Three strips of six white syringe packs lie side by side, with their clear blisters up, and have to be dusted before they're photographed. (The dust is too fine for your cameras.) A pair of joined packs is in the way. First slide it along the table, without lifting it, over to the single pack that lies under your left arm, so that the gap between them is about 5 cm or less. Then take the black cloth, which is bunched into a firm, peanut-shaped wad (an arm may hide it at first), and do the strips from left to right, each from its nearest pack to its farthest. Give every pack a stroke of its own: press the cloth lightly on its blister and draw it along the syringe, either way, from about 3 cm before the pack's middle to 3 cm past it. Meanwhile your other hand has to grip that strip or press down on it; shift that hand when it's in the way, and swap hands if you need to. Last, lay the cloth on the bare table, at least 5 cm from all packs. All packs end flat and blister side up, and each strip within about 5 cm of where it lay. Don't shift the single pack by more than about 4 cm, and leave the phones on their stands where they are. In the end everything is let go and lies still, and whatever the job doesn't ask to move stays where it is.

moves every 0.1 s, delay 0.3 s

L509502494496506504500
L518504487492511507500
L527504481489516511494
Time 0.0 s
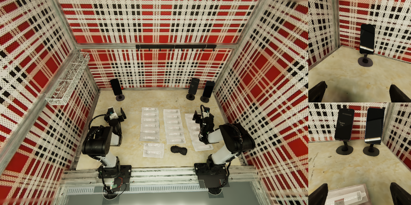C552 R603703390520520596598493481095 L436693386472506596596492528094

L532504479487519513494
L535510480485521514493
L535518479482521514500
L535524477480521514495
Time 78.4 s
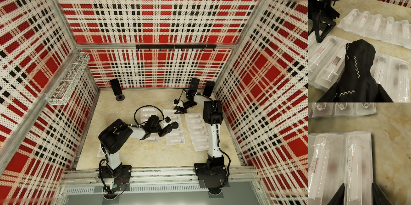C552 R553727406426567495496502600040 L540709363581548532537500407053

L533512507498503502500
L544509507
L534504506
L529512505
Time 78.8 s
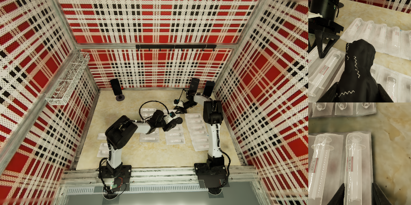C552 R553727406426567495496502600040 L548711369581550530535499407053

L526521504
L522520505
L515514503
L505510502
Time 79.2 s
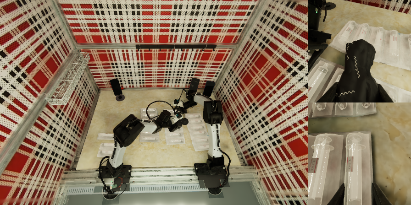C552 R553727406426567495496502600040 L559715369581551528534499406053

L488508501
L473507497
L460505495
L451504494
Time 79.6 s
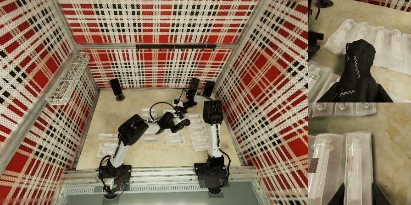C552 R553727406426567495496502600040 L562716368582549529534499406053

L453505497
L454505498
L455506497
L458507497501502502500
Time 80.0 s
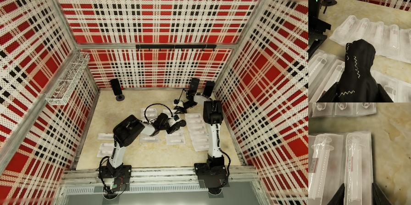C552 R553727406426567495496502600039 L550716366582549530535498407053

L470491499501503502500
L482476501500503502500
L491471501500503501500
L496474504501504500500
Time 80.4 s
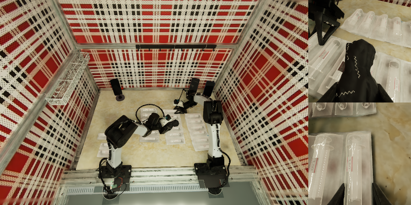C552 R553727406426567495496502600039 L537716366581549531537499407053

L500481509502504499500
R500494500500500500514 L499488512501503499500
R500489500500500500507 L499489513501503499500
R500474500 L500490512501503499500
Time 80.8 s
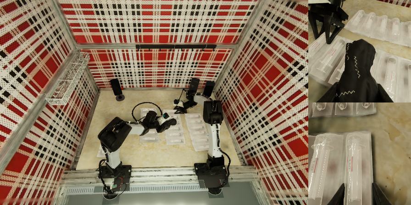C552 R553727406426567495496502600039 L534711367581551530536498407053

R499460499 L502490511502503498500
R497445500 L502493510501503499500
R494443501502500505500 L502495508501504499500
R505440498503500507500 L501495510501503499500
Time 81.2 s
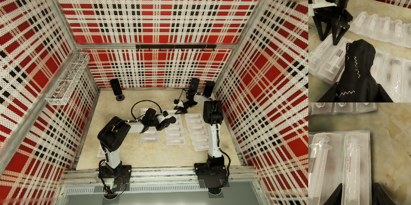C552 R555726406429571494496504600047 L533709370580551531537499407053

R516439494503500507500 L501497510501503499500
R522438494503500507500 L501498510500503499500
R520445482504500506500 L501497511500503499500
R513454468505500505500 L501496512501503499500
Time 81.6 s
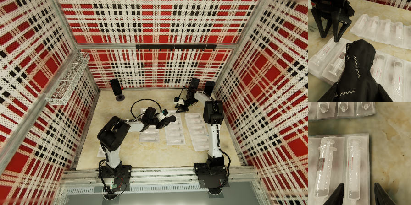C552 R556720405431572492496507600047 L533708372581550531537499407053

R504463457504499504500 L501496511501503499500
R497470458505498503500 L501497511501504499500
R494477464508499503500 L501497510500504499500
R493483464507499503500 L501497511500503499500
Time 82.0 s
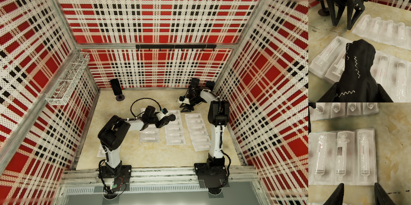C552 R564712396432573492497509600047 L533707374581550531537499407053

R491484463508499503500 L501497511500503499500
R490483466508499503500 L501497510501503499500
R490483468508500503500 L500498510501503499500
R490483480507501504500 L501498508500503499500
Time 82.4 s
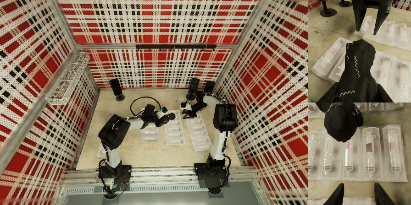C552 R566712382435576491496509600047 L533707376581550531537499407053

R491484485506501505500 L501498508500504499500
R491485487505501505500 L502497508500504499500
R491486484504501505500 L501497507501503499500
R490484485504501505500 L501498506501503499500
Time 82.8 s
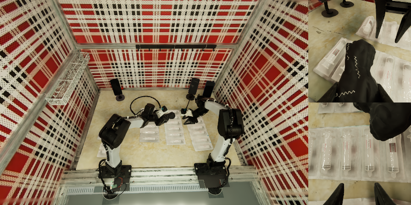C552 R565713372438578492495506600047 L532706378581550531537498407053

R490483489505501506500 L501499506501503499500
R491484491504501506500 L501498506501503499500
R491485492504501506500 L501498507500503499500
R490485492503501506500 L501497506500503499500
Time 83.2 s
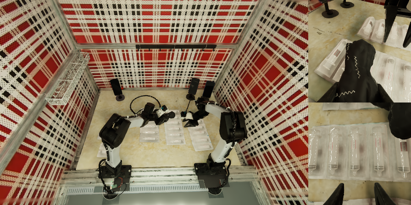C552 R565713367440580493495505600047 L532706379581550531536499407053

R490484492503501507500 L502497507501503499500
R490484492503501507500 L501498506501503499500
R491484495503501507500 L502498505501503499500
R490484497503501507500 L501499505500503499500
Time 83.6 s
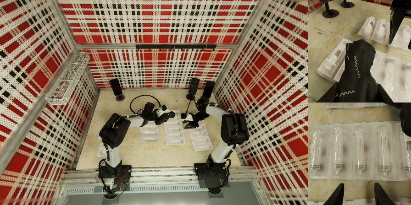C552 R565714364441580493495505600047 L532706379581550531536499407053

R490484500503500507500 L502498505500503499500
R490484499503500507500 L502498505500503499500
R490484499503500507500 L501498504
R490483499503500508500
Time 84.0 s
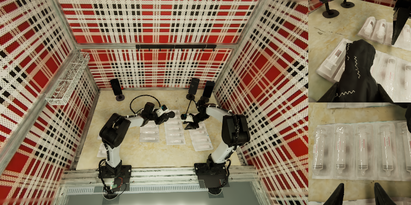C552 R566714363441581493495505600047 L532706380581550530536498407053

R491485499503501507500
R492489499501501507500
R493493499500500506500
R495497500499500504500
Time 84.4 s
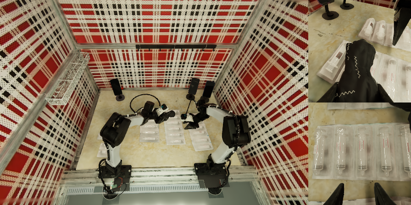C552 R565711363440580496495502600047 L532705381582549529534498406053

R497499500
hold
hold
hold
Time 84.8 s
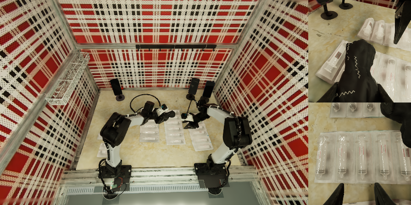C552 R563710363436577496496502600047 L532706381582549528533498406053

hold
R500504486500500498500 L508501500
R500506471 L516502499
R499507460500500496500 L524502499
R498504461502500495500 L528502498
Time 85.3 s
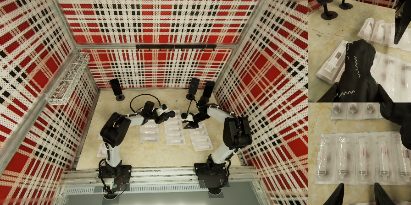C552 R563710362436577496496502600047 L532706381582549528533498406053

R496505469504501494500 L529501498
R496509472503502493500 L527500500
R495513478502503493500 L526499502502497500500
R494516484502504493500 L527498503502497499500
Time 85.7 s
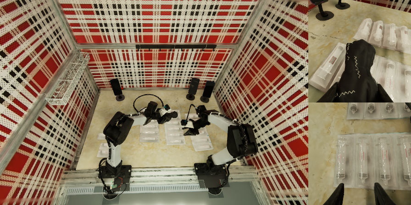C552 R561711347437577493494504600047 L540707380582550526531498405053

R494520494503504494500 L528498503502497499500
R494522501503504495500 L528498502502497499500
R496522508504504496500 L528499502502497499500
R498522511504503497500 L527499501502497499500
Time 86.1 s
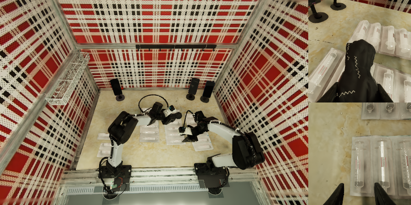C552 R557715338440579491493506600047 L547708380582551526531498405053

R501518510504503497500 L519498502501497499500
R502515509504502497500 L517500502501497499500
R503512509504502497500 L516501503501496499500
R503513508504501497500 L517502502501497499500
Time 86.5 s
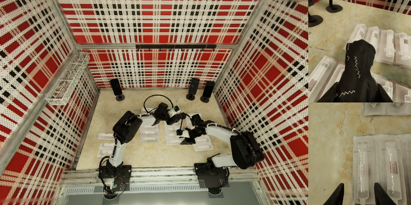C552 R555721337440580492495506600047 L555709379582551525530498405053

R504512506503501496500 L513501500501497499500
R504510505503501496500 L511501501501497499500
R504508506503501496500 L509500502502497499500
R504509505503501496500 L510501503502497499500
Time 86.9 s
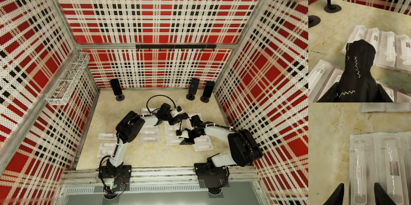C552 R555724338440579494496505600047 L559711379582552525531498405053

R505510504502501496500 L510503501502498499500
R505510504502501496500 L511503501502498498500
R505509504502501496500 L510500502502498498500
R505507504502501496500 L509497502503498497500
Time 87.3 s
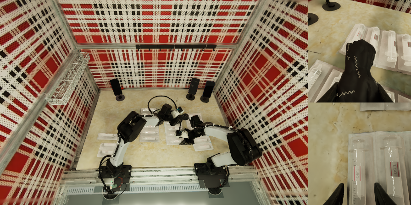C552 R555724338440580494496504600047 L560713379581552526531498405053

R505506504502501496500 L508494502503498497500
R505506504502501496500 L507493502503498497500
R505506504502501496500 L506494502502498498500
R504505503502501497500 L506494501502498498500
